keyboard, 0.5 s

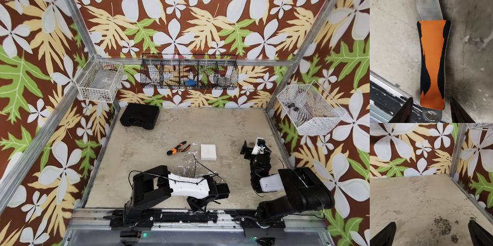R 387 755 458, 25 14 96, 97 -5 -24, 95. L 54 866 182, -17 99 -1, 83 15 54, 50. Camera 885, 0 78 63, 100 0 0

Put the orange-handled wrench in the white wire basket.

L> s1 x5
